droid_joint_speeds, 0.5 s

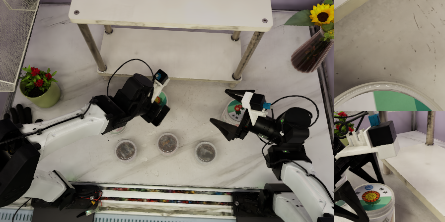R joints 2 58 11 41 -61 -4, 242 -146 192, 45 89 -5, 89 -45 -2, 93. L joints -42 90 49 -10 -1 -1, 298 42 85, 48 -42 -77, -65 -76 1, 93. Camera -41 -5 868, 36 1 -93, 4 -100 0

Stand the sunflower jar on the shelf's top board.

[0.00, 0.00, 0.00, 0.00, 0.00, 0.00, 0.00, 0.01, -0.04, 0.04, -0.22, 0.13, 0.17, 0.55]
